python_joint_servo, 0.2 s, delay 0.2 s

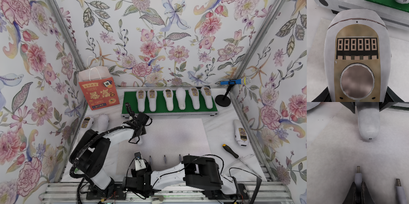R joints 89 127 77 -16 54 60, 145 145 15, 81 21 -54, 27 -96 2, 9. L joints -32 94 51 -24 -21 -43, 331 175 44, 51 11 -85, 28 -96 4, 61. Camera -136 62 875, 64 1 -76, 0 -100 -1
right.servo_j([1.550, 2.211, 1.340, -0.277, 0.947, 1.053])
right.gripper.move(0.009)
left.servo_j([-0.551, 1.632, 0.889, -0.411, -0.369, -0.756])
left.gripper.move(0.061)

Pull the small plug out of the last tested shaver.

right.servo_j([1.543, 2.180, 1.347, -0.366, 0.892, 1.084])
right.gripper.move(0.000)
left.servo_j([-0.470, 1.638, 1.116, -0.672, -0.307, -0.659])
left.gripper.move(0.034)
